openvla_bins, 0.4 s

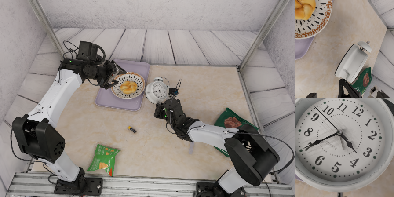R 53 33 868, -38 -37 85, 87 17 46, 6. L -126 -96 786, 60 5 80, 62 -66 -42, 59. Camera 867, 0 -55 -83

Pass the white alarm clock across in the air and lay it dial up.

149 146 126 117 152 78 0 98 134 131 153 100 169 173
